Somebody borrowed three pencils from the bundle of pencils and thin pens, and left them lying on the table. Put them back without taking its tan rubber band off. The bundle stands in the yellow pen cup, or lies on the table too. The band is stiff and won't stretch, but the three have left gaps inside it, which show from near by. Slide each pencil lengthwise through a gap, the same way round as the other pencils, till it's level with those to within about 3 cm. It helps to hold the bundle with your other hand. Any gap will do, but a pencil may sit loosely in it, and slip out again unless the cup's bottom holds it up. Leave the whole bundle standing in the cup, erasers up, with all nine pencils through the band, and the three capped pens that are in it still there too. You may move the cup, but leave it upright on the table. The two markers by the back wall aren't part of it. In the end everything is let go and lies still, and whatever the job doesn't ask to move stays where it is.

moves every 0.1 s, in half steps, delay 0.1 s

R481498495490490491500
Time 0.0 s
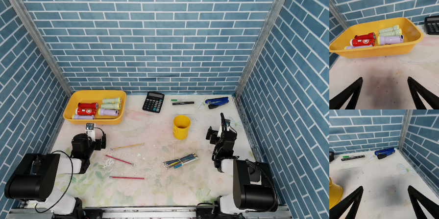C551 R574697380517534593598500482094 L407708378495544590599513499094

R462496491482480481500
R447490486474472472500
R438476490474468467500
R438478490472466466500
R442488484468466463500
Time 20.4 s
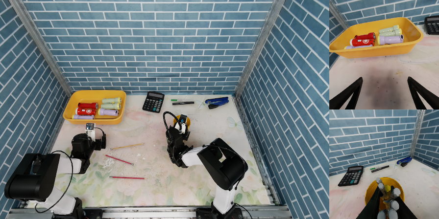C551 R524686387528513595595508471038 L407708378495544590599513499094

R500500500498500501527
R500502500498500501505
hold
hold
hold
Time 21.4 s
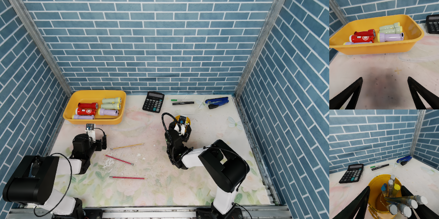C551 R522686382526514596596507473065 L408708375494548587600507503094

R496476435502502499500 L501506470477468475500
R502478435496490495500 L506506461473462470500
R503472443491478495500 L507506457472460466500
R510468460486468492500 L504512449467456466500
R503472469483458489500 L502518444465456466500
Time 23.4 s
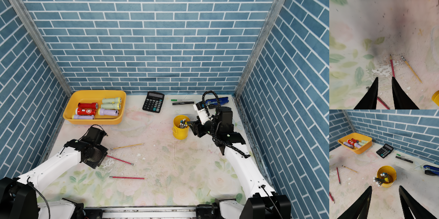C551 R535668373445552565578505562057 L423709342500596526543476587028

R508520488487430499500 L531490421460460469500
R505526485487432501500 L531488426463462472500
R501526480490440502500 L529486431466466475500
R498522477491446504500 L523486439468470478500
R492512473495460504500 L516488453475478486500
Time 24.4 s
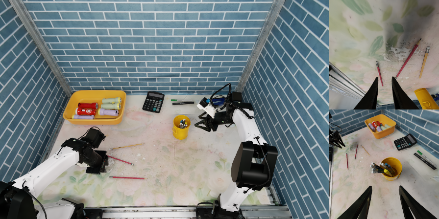C551 R541675376425561527542512590057 L431707329520598506510492599028

R500510489494478507500 L510490460481486490500
R497504488495482509500 L506490466483490494500
R494500485495488509500 L503494469484494498500
R492496484497492510500 L498496473487496499500
R491494488497494510500 L497496475487496501500
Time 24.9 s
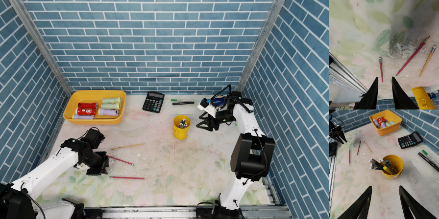C551 R542677376424561520535513593057 L433706327524597504505495600028

R492494490497494510500 L497496475489498500500
R492494490497496508500 L497496475489498500500
R493496494497496508500 L496496480490498502500
R497498497 L499496486494498500500
L500496494
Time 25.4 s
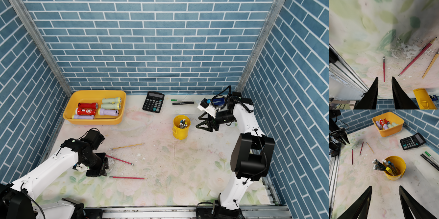C551 R541677375421559518532515594057 L432706324523597499504500600028

hold
hold
hold
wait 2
L503526503
L506546504
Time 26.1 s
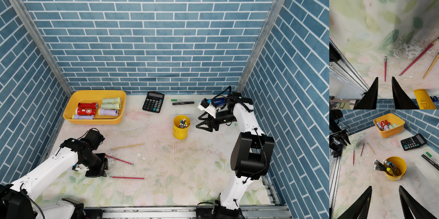C551 R541676375421558517532516594057 L432706324524597499504500600028

L508562503
L505558502
L505550507500502500500
L505542507
L503542503
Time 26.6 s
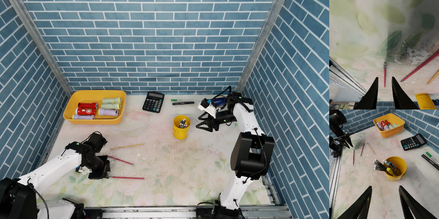C551 R541676375421558517532516594057 L433714325524597500504499600028

L501540497
L499538498
L499530498
L500530496
L500530496
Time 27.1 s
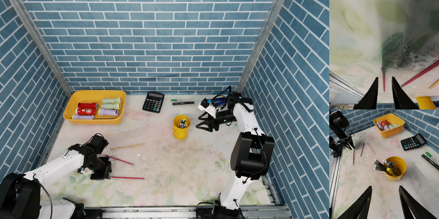C551 R541676375421558517532515594057 L434718325524597501504498600028

L499534492
L497530493
L497524493
L497518493
L496516491
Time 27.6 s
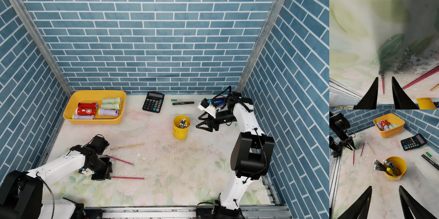C551 R541676375421558517532515594057 L434720326524597501504498600028

L496518491
L496514491
L499508496
hold
hold
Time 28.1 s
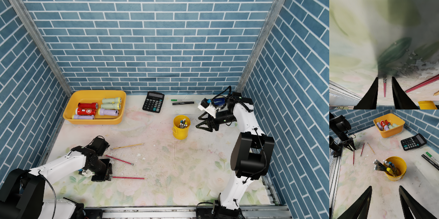C551 R541676375421558517532515594057 L434722324524597499504500600028

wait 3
L499504498
L499508498
L499508498
L499508498
L499508498
L499508496
L499508496
L499508496
L499508496
L499508496
L499508496501500502472
L499508496501500502472
L498508494499500503489
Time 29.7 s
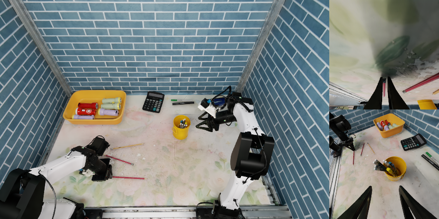C551 R541676375421558517532515594057 L434722325525597500504499600005

L498506494497500503495
L498506494499500503495
L498506494499500503495
L498506494
L498506494
L498506494
L498506494
L498506494
L498506494
L498506494
L498506494
R497502499515500500500 L504480499502504506495
R496504500529498502500 L510452503506508509495
R494506496540496504500 L528432517517514515495
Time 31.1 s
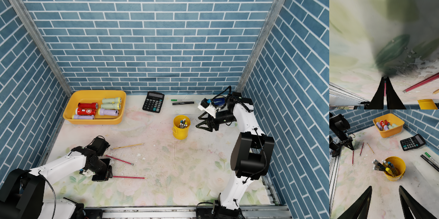C551 R541679375421558519532513594056 L435721324524597499507499600005

R492492497551496504500 L540418536530518521495
R492478501560494505500 L545420543535522525495
R490474502562492506500 L541424544539520528495
R491474506550492506500 L519446533528510523495
R493478503550492506500 L518448536531508524495
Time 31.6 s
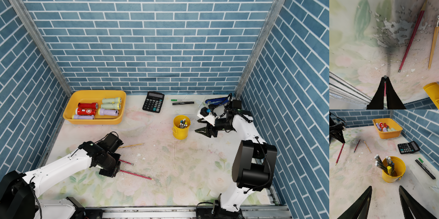C551 R540681374421553531530490595056 L447708330515598515527482594005

R494480500552492506500 L523444538532510526495
R493480494542492507500 L520450535528508521495
R493472498532494505500 L529442540532512522495
R494470502524494506500 L529438540535514525495
R492476497517496504500 L523448536530510521495
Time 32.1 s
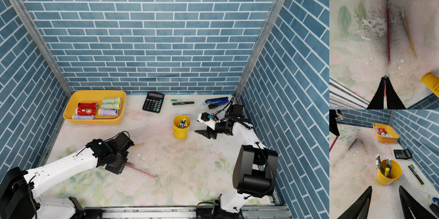C551 R540681375420546538529474592056 L453700334505596528539472588005

R492480490512496504500 L528438538535512518495
R491482488510496505500 L527434541537514524495
R494482490508496503500 L521442537533512519495
R496490495505498502500 L532434537537516522495
L533428541539518523495
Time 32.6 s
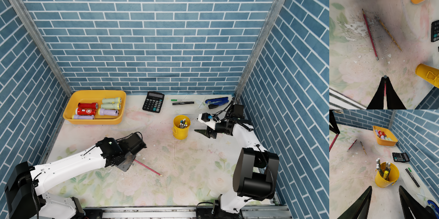C551 R540679374418542539528469591056 L460693338500590543551463577005

L526436539534514521495
L534430538536518520495
L532426539540518525495
L529434536536516520495
L535428534538518521495
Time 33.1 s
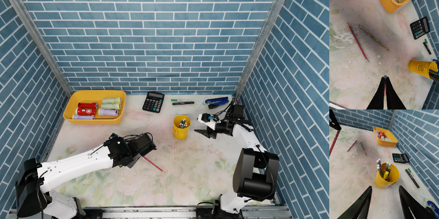C551 R539679374418542539528469591056 L469683343496581559566458563005

L536420537541520523495
L531428535535514518495
L538422532538518520495
L541418533541518523495
L537426528537516518495
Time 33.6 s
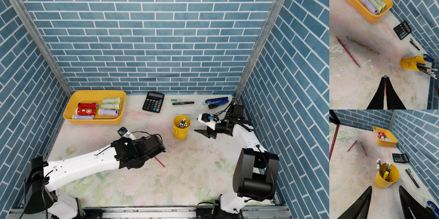C551 R539679374418542539528469591056 L476675346495570571578458547005

L544418530540516519495
L547412531543518522495
L541420527539514517495
L546414525541514518495
L548408524543514522495
